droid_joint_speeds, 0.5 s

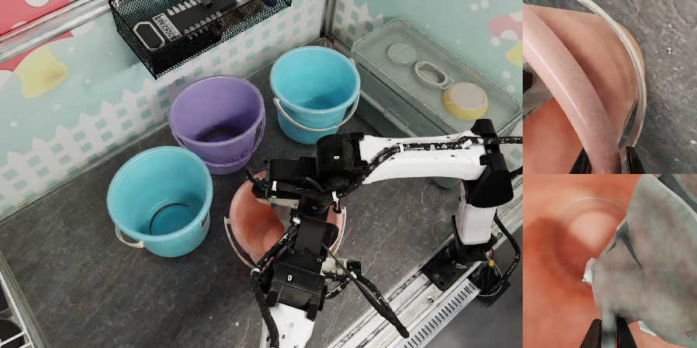R joints 51 108 102 -78 6 14, 255 -22 159, 17 2 -99, 59 -80 9, 9. L joints -57 73 65 -56 -9 74, 190 70 172, 38 -29 -88, -70 53 -48, 19. Camera 7 286 962, 41 -32 -86, -62 -79 0

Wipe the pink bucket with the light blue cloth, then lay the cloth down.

[-0.20, 0.13, 0.22, -0.06, -0.03, -0.20, 1.00, 0.00, 0.02, 0.03, -0.03, 0.00, -0.01, 0.93]
